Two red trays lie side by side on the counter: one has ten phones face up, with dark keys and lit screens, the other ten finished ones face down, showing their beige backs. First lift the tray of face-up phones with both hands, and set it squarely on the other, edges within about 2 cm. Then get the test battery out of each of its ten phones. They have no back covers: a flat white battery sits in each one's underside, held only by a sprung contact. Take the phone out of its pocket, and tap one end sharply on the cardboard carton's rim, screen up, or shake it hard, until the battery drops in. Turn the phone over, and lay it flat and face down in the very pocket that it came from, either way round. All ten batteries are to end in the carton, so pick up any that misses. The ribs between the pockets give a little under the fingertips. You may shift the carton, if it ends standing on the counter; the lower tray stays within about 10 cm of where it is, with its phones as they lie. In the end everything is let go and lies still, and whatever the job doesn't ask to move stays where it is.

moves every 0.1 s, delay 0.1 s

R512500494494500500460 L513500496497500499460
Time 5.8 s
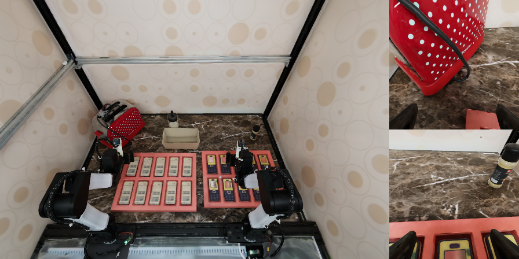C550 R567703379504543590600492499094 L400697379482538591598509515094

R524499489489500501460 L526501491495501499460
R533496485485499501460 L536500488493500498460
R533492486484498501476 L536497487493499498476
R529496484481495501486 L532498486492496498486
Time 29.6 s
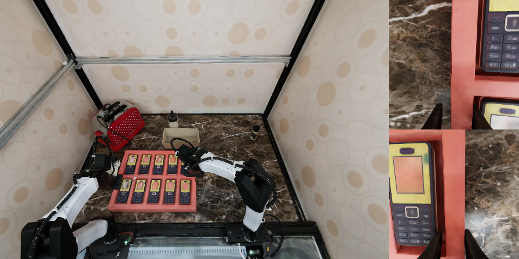C550 R505705351493594532600507503028 L403705337493594533600507503034

R503509495497498498500 L508507499499502496491
R503508495497499498500 L507508499499502496494
R503508496497499498500 L504507499
R503508496497499498500 L504507498
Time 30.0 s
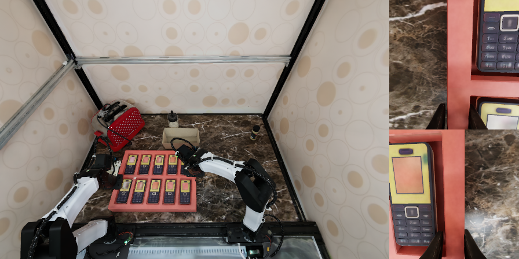C550 R505705351493594532600507503027 L404705337494594533600505503027

R503508496497499498500 L504507498
R503491496497499498500 L504490499
R503473496497499498500 L504473498
R503463496498499498500 L508472509500501497500
R505457496 L515476521500502495500
R506453501499500497530 L522487527500503493535
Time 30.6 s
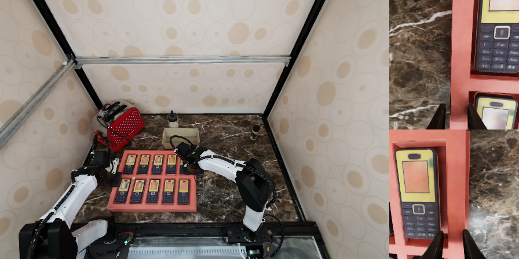C550 R502701352489594531599510504026 L402700339489593534599510505026

R514454501497501492530 L530496526498505489535
R521464499496501490516 L529497519499506488519
R524481497497503495500 L530493523501506487500
R528501494497505499500 L533493527501506487500
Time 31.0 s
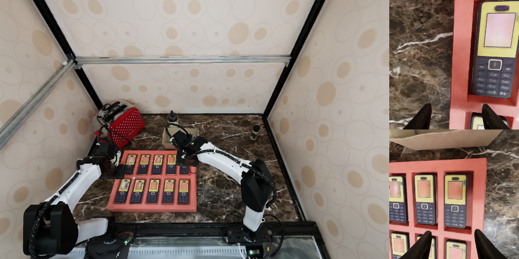C550 R495686356480591535598519506055 L403698347487594532599512506061

R527505495498507505500 L536494533501506486500
R521497500502509511500 L537495534501506486500
R512488508506510516500 L536501532501506486500
R507486514507511519500 L536506531500506487500
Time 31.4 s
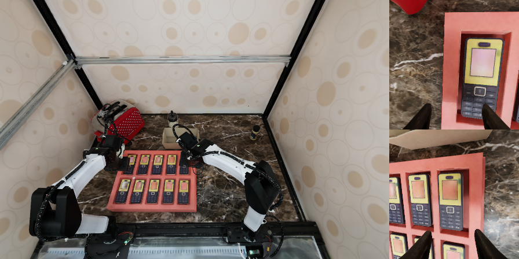C550 R498690356472590535596529502055 L407697358488593534599510506061

R504489517507511519500 L532506520499506487500
R503491519507511519500 L528502510499506488500
R501491519507511520500 L525498503500506488500
R500490520507511521500 L525497501500506488500
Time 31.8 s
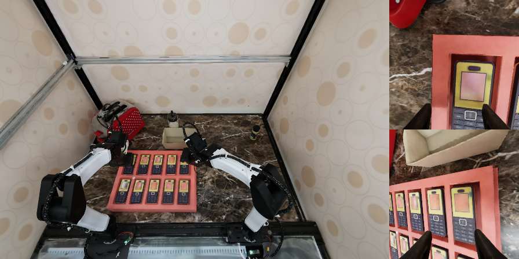C550 R496690361456579543587550498055 L409700364489593534599510506061

R500487522507511522500 L525497500499507488500
R499486523508512522500 L525497499499507488500
R498485524508512523500 L523497499499506488500
R498486524508512523500 L520499497498506490500
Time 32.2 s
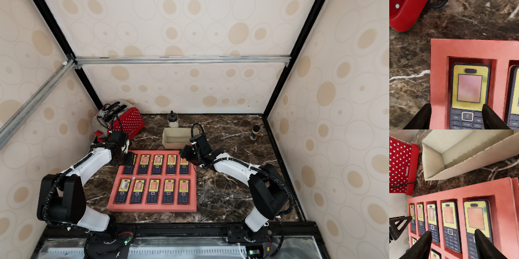C550 R493691367443564552572569495055 L410699365490593535600508506061

R498488525507512523500 L517500496498505491500
R498493526506512522500 L513501496498504493500
R499497526505512522500 L509501497498503495500
R499497527505512522500 L506500498499502497500
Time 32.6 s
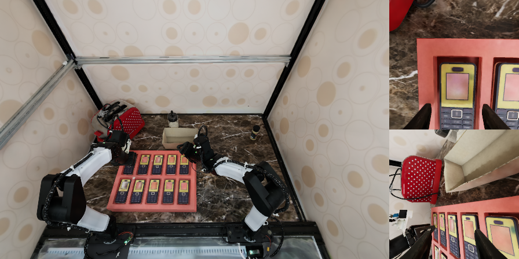C550 R489690373433543561552585497055 L413699364497594534600502503061

R500495527505513523500 L503500499
R500492528506513524500
R504492521504511517500
R505492521504511516500
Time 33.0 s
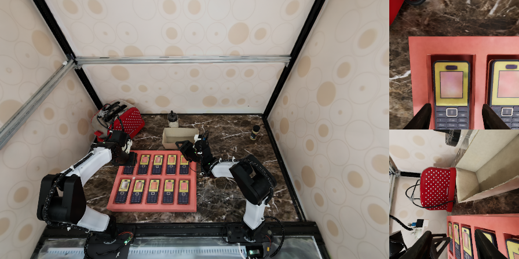C550 R485691379430524567531595499055 L415699364500594534600499501061

R506492520503511515500
R506497520502511514500
R508502517500510509500
R509499517500510508500
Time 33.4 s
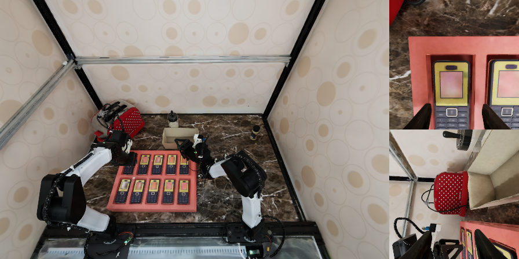C550 R482690382429509570516599503055 L415699364500594534600499501061

R508497518500510508500
R507499519500511508500
R507501521500511508500
R506500520500511508500
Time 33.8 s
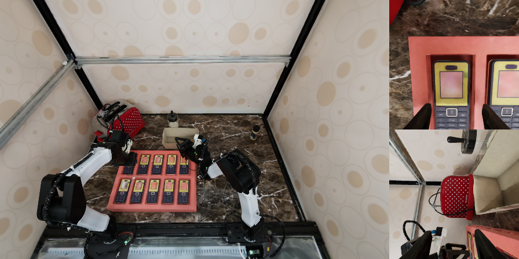C550 R482690385431500572506600505055 L415699364500594534600499501061

R506499517499509506500
R507499514498508503500
R508500512497508501500
R508502511497507500500
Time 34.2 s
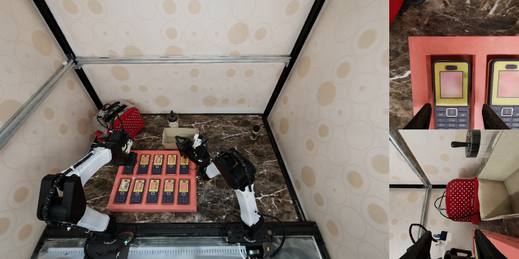C550 R481689387433494574499600508055 L415699364500594534600499501061

R507505511496507499500
R507506511496507498500
R506507509496506498500
R505509506496504497500
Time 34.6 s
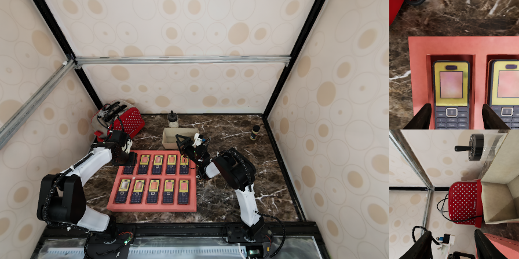C550 R482688388435493576498600508055 L415699364500594534600499501061

R504508504496503497500
R502506502498501498500
R501502501
R500498500
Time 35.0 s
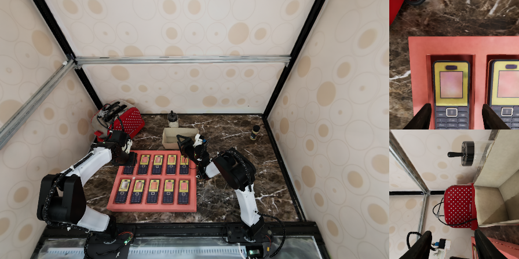C550 R483691389438497578501600504055 L415699364500594534600499501061

R499497500
R499497499
R499497499
R499498499
R500498499
R500498499
R500498499
hold
R500498500 L497503500
L494507500
L494507499
R500498499 L496505499
L496503500
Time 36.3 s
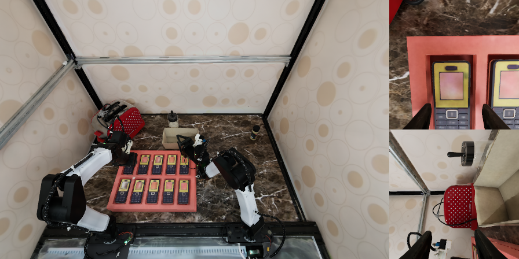C550 R483691389438497578501600504055 L415700364500594534600500500061

L497502500
L497507500
L497513500
L497517499
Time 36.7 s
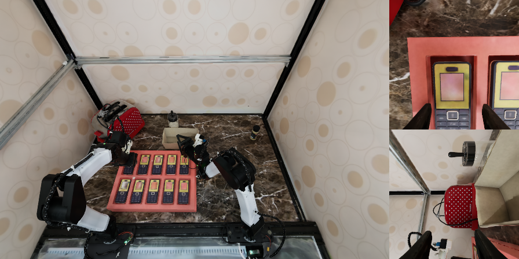C550 R483690389438497578501600505055 L414701364500594535600500500061

L498520500
L498521501
L498524501
L498529501
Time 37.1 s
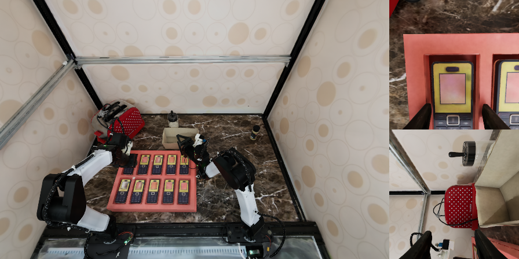C550 R483690389438496578501600505055 L414703364500594535600500500061

L498535501
L498534500497499500476
L498532500497499500476
L494518499496498501487
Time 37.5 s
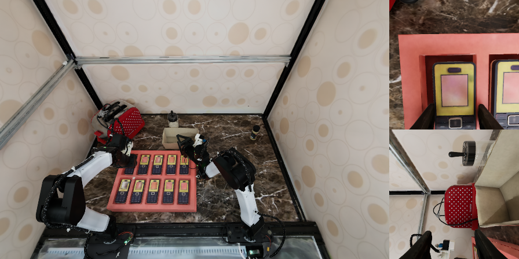C550 R483690389438496578501600505055 L415703364502593538600498500050

L495504499495499501490
L495487499495499501490
L495475498495499502490
L495466498496499502490
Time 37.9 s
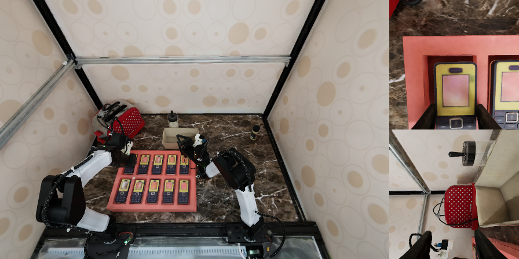C550 R483690389438496578501600505055 L415701364502593536600498500048

L504462500497500501490
L513462500498501501490
L521472500498508501490
L526482500497514501490
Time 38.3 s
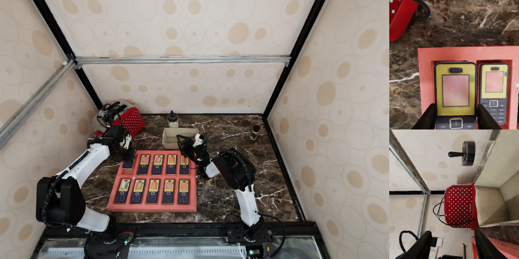C550 R483691389438497578501600505055 L417690366502593536600499498048

L530491502497517501490
L534494505497519501490
L539496508497520501490
L541495509497521500490
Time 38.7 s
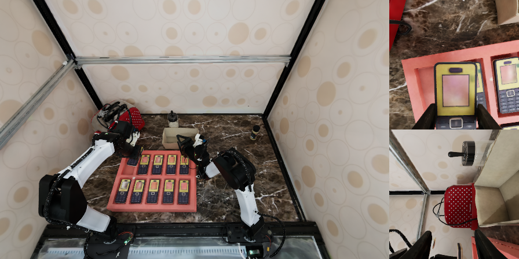C550 R483691389438497578501600505055 L426686368506593535598501482048

L541494510498521500490
L541494509498521500490
L541494508498521500490
L541495508498521500490
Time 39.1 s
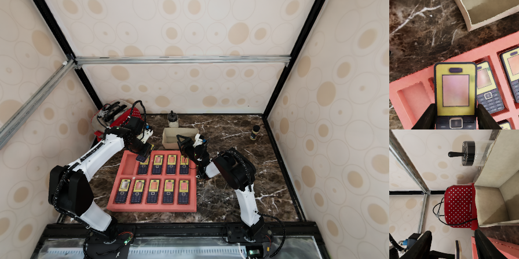C550 R483691389438497578501600505055 L440684372513593533592501462048

L541495508498521500490
L541495508497521500490
L542496508497521500490
L541496507497521500490
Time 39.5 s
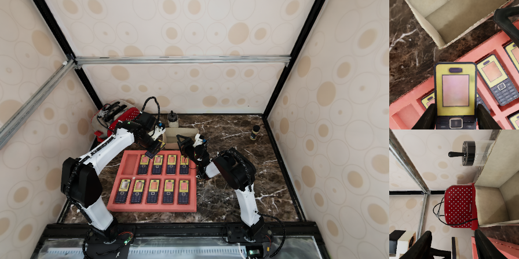C550 R483690389438497578501600505055 L453682376519593531582502443048

L528499502497515500490
R492500494500498500500 L515501498496510500490
R486500489500497500500 L505503495496505500490
R483500487500496500500 L503503497497503500490
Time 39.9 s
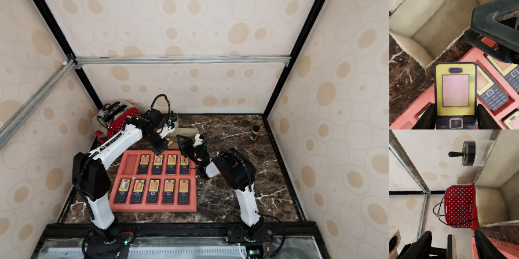C550 R482690388437497578501600505055 L462680378523593528574502432048

R486500489500497500500 L504503499497502500490
R489500491500497500500 L504503499497501499490
R492500493 L503502499
R491500492500498500500 L502501498
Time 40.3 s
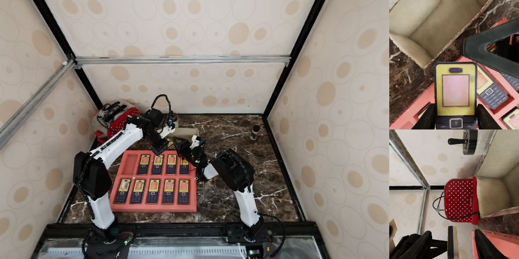C550 R478690385434497575501600505055 L462681378523594526573501431048

R490500492
R491500493500498500500
R492500493
R492500494500498500500
